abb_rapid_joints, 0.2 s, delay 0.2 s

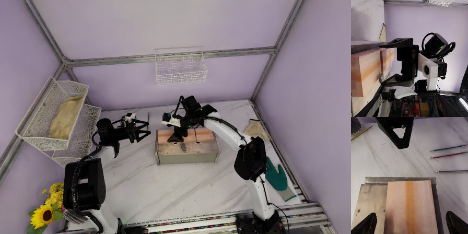R joints 29 128 120 -52 -39 -47, 413 60 185, 2 75 -66, 100 -4 -1, 89. L joints 4 106 60 43 84 -88, 408 166 241, 18 -98 -1, 3 -1 100, 61. Camera -50 55 882, 63 -4 -78, -8 -100 -2
T_ROB_R: MoveAbsJ [29.0,128.0,120.3,-51.6,-39.4,-46.7], vmax, fine, tool0;
T_ROB_R: g_MoveTo 89.3;
T_ROB_L: MoveAbsJ [3.9,106.2,59.9,43.0,83.5,-88.4], vmax, fine, tool0;
T_ROB_L: g_MoveTo 61.2;

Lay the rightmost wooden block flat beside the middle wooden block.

T_ROB_R: MoveAbsJ [25.3,122.2,126.2,-64.7,-41.3,-49.2], vmax, fine, tool0;
T_ROB_R: g_MoveTo 90.0;
T_ROB_L: MoveAbsJ [3.9,106.2,59.9,43.1,83.5,-88.4], vmax, fine, tool0;
T_ROB_L: g_MoveTo 61.8;
